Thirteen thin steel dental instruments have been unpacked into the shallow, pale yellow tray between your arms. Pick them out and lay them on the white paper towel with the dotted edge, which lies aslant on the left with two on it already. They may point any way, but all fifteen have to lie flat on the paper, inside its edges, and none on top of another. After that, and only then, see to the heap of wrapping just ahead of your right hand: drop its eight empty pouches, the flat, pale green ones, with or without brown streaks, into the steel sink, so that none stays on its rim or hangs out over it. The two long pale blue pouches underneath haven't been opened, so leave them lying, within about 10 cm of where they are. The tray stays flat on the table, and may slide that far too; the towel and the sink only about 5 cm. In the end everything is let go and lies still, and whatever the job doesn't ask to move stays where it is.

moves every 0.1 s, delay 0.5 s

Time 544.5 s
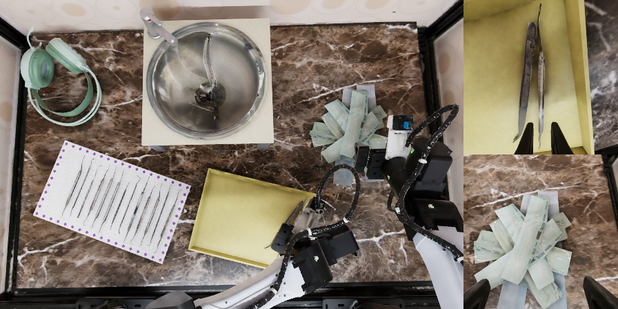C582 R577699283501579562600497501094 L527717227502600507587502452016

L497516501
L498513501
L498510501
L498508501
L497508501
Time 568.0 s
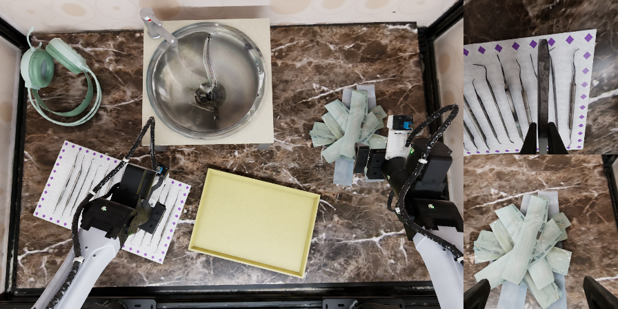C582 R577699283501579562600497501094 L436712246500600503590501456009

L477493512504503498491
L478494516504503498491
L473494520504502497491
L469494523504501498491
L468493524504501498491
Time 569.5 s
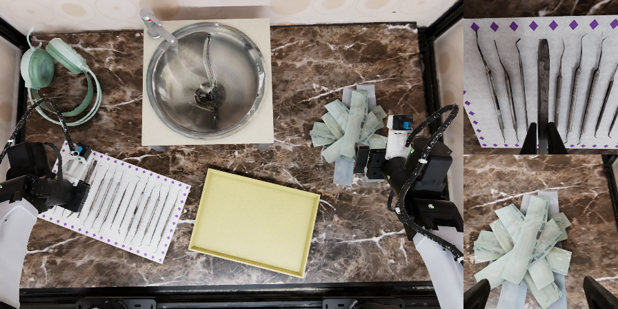C582 R577699283501579562600497501094 L393713258501600504593501462009

L473502512503500498491
L484498512504501498491
L493500512504502498491
L499503511505502498491
L500507512504501498491
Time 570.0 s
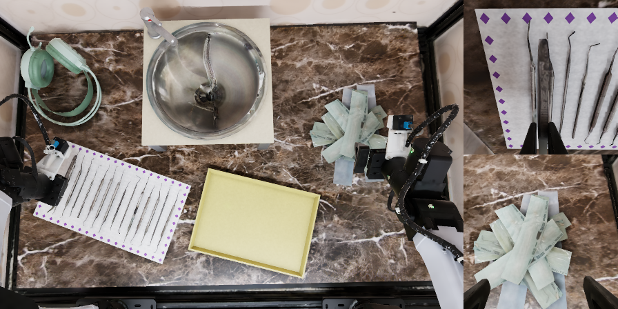C582 R577699283501579562600497501094 L379715260501600503594500465009

L500507511504501499491
L500508509504501499491
L500507508504500499491
L501508506503500498491
L501508506503500498491
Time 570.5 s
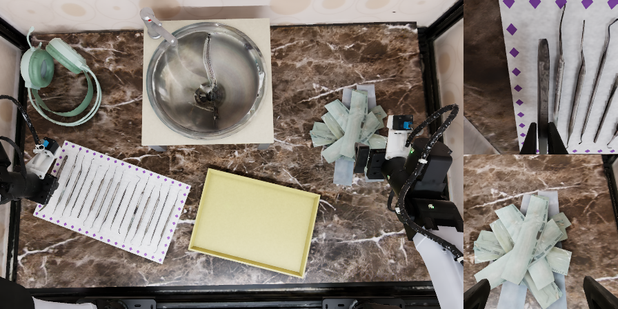C582 R577699283501579562600497501094 L374718261502600503593500464009

L501507505503500498491
L502503505503500498491
L503501506503500498491
L503500506503500498491
L503500506502500498491
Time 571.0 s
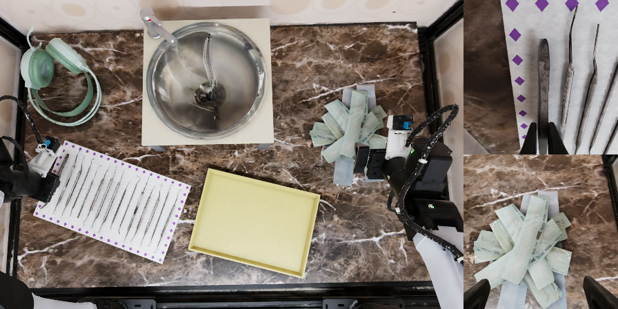C582 R577699283501579562600497501094 L373721262501600504593501464009

L504500505502500497491
L503499504
L502498504
L501497504
L500498503
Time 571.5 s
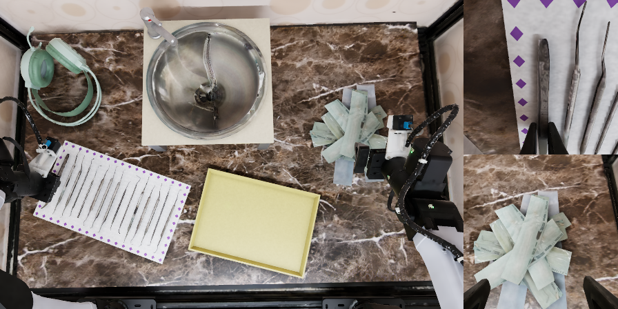C582 R577699283501579562600497501094 L373722262501600505593501464009

L499498502
L499498502
L498498502
L499498502
hold
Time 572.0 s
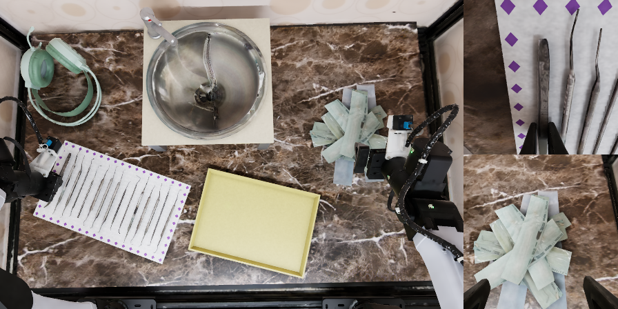C582 R577699283501579562600497501094 L374723263504600506593499464009

hold
hold
hold
L500500499500500501514
L500500499500500501512
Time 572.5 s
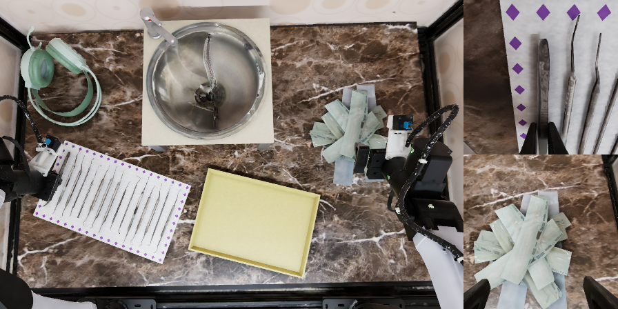C582 R577699283501579562600497501094 L374722264503600507593499464009

L500500499500500500509
hold
hold
hold
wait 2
L501487499
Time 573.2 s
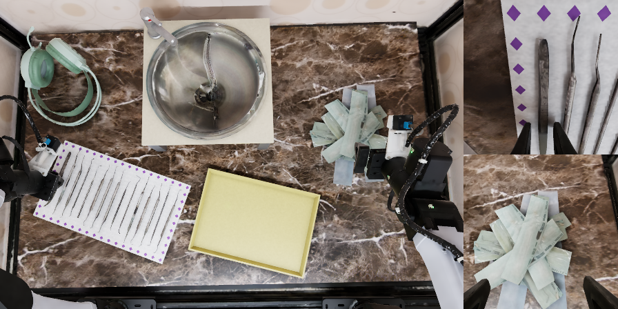C582 R577699283501579562600497501094 L374722264503600507593499464020

L500474498
L500454495505500499500
L499436493511500498500
L500425485516500497500
L501425480519501495500
L505438480517502494500
L508451481514503494500
L510472489508504494500
L510485495505504496500
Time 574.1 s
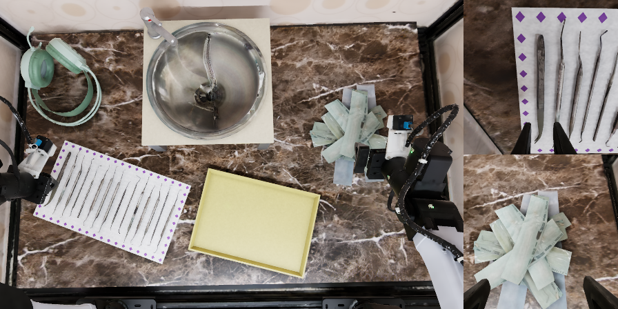C582 R577699283501579562600497501094 L373708261504599513594500466020

L507492500503503497500
L504492502503502499500
L503492502503502500500
L502492503504502500500
L501493503503501500500
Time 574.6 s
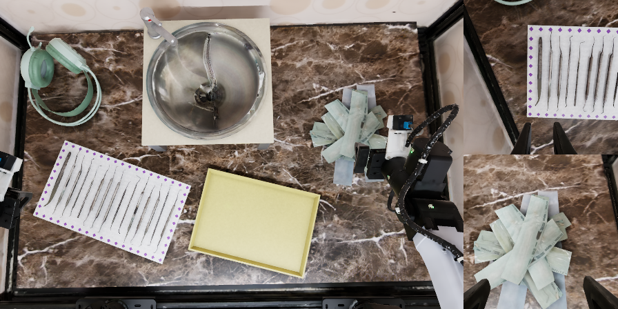C582 R577699283501579562600497501094 L373692254510596527594500466020

L500493502
L499495501
L499496501
L499498501
hold
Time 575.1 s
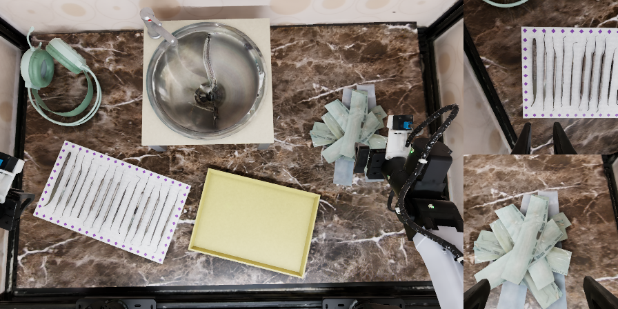C582 R577699283501579562600497501094 L374691254512595528593499464020

hold
hold
hold
R497502503502506500493
R494505506503512500493
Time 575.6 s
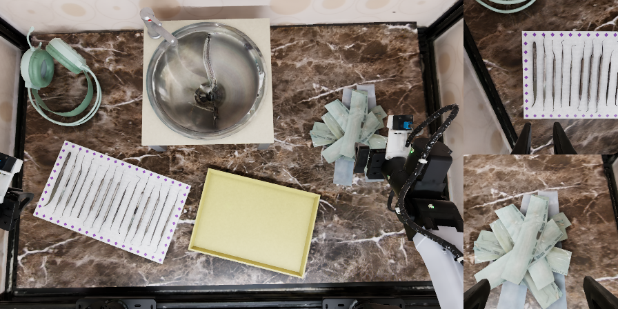C582 R577699283501579562600497501094 L374690254512595529593499464020

R492507509504518499500
R491510510505521499500
R495512509504522499500
R499513508504522499500
R501511508505522499500
R500509508505521499500
R499511509506522498500
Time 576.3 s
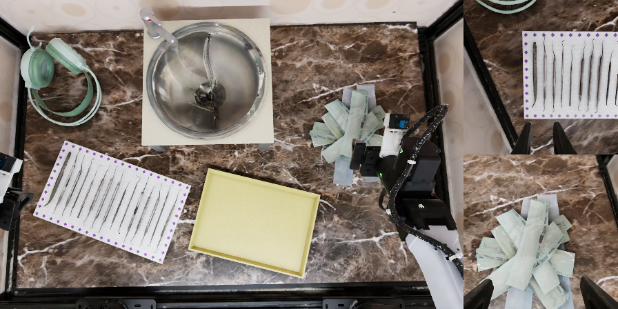C582 R573699285508577564600497491088 L374690254512595529593499464020

R497511511507524498500
R498510512507523498500
R499507514508521498500
R502504512508518499500
R502506510508515499500
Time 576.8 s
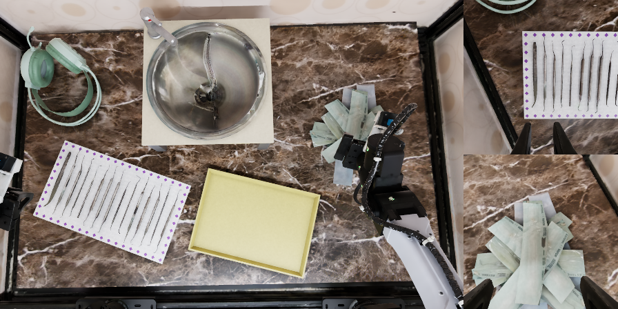C582 R570704287523575562595496470088 L374690254512595529593499464020

R502508507506511499500
R502509506505508498500
R502510506504506498500
R502511504504504498500
R501511503503503498500
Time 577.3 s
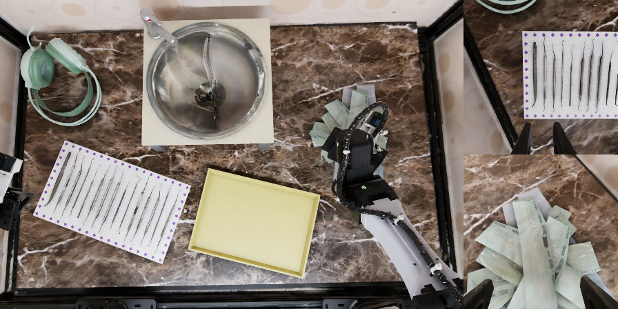C582 R568711289536572559587496451088 L374690254512595529593499464020

R501511501502503498500
R502513499501502498500
R502513497
R502514496
R502514496
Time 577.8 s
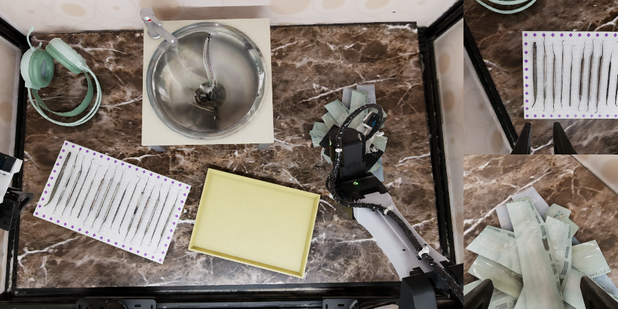C582 R568714291539570560585498447088 L374690254512595529593499464020

R502514497
R502512496499502498500
R502509497499502498500
R502507496499502498500
R502507496500502498500
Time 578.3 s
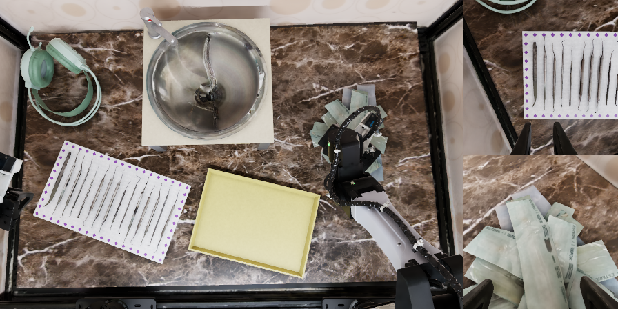C582 R568717292539569561585499447088 L374690254512595529593499464020

R502506496
R502507496499502498500
R502506496
R501504497
R501501498
hold
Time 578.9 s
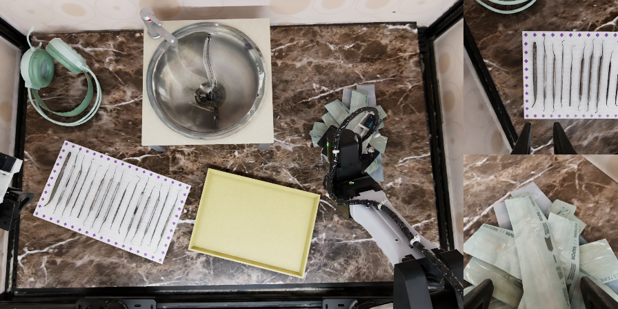C582 R568718292539569561585499447088 L374690254512595529593499464020

hold
hold
hold
R500503500
R500505500
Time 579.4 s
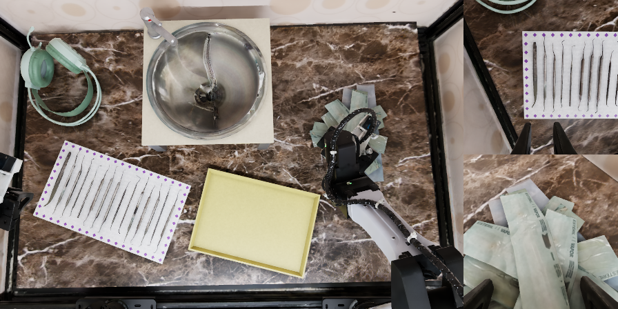C582 R568720291541569560584497445088 L374690254512595529593499464020

R500504500
R500503500
R500503499
R499503500
R500503499
R500503499
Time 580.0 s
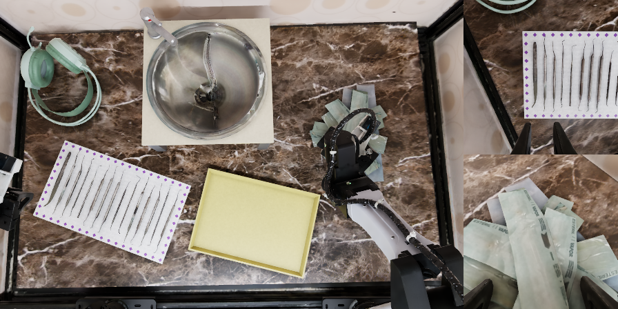C582 R568720291541569559584497445088 L374690254512595529593500464020

R500502499
R499503499
R500503499
R500502499
R499502499
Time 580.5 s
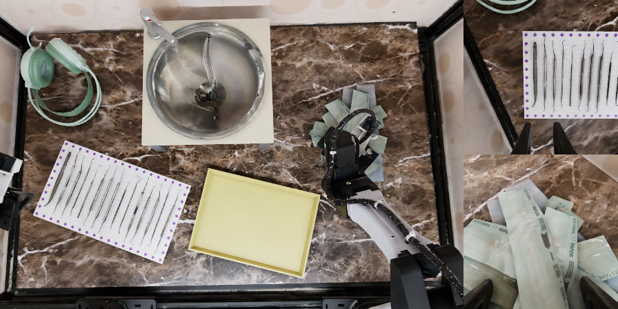C582 R568720291542569560584497445088 L374690254512595529593500464020

R499502499
R500502499
R499502499499500500460
R499502499499500500460
R500502499499500500460
R500502498499499500480
R499502498499499500484
R499502498499499500484
R499502498499499500484
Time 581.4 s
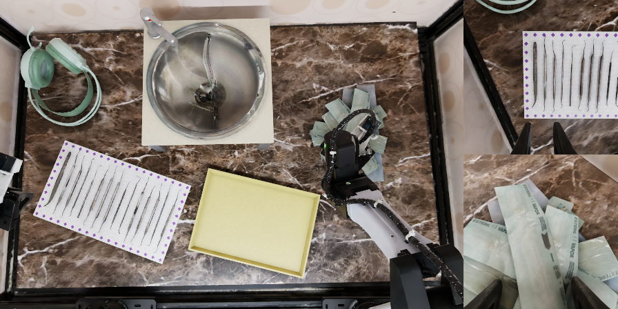C582 R569720291542568560583497445049 L374690254512595529593500464020

R500502498
R500502498
R499502499
R500502499
R500502499
R499502499
R501492501
